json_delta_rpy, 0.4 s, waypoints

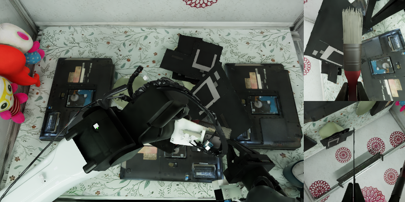R 166 -171 270, 86 28 -41, -2 85 53, 2. L 212 -62 316, 28 -62 -73, -81 25 -52, 12. Camera 54 23 821, 39 -2 -92, -5 -100 0

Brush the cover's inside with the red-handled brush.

{"right": {"grip": 0.00}, "left": {"position": {"x": 5.1, "y": -1.5, "z": -4.3}, "rotation": {"roll": 0.5, "pitch": 0.5, "yaw": 1.5}, "grip": 0.00}}
